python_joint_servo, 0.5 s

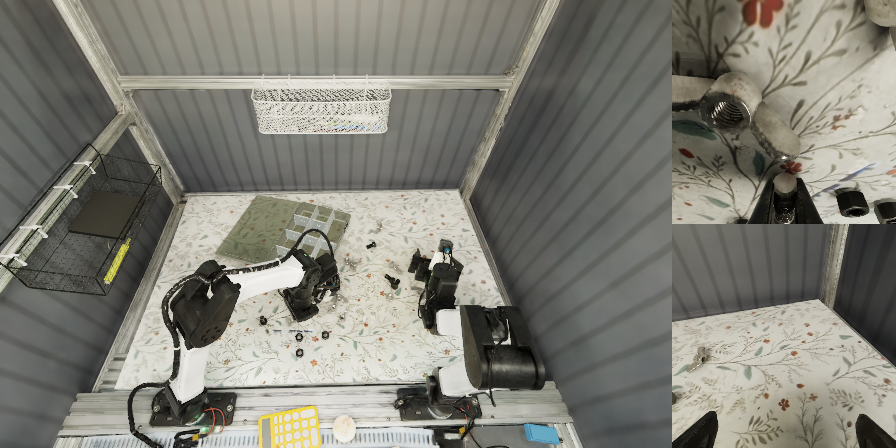R joints -3 84 16 53 11 5, 370 -353 110, 94 -24 -26, -25 -97 -4, 94. L joints -48 118 83 -65 -2 12, 229 58 17, -9 16 -98, -87 -50 0, 15. Camera -124 -50 874, 63 -1 -77, -2 -100 -1
right.servo_j([-0.060, 1.465, 0.285, 0.923, 0.194, 0.083])
right.gripper.move(0.094)
left.servo_j([-0.841, 2.055, 1.445, -1.131, -0.042, 0.204])
left.gripper.move(0.015)

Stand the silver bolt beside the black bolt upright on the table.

left.servo_j([-0.877, 1.970, 1.480, -1.137, -0.069, 0.158])
left.gripper.move(0.000)
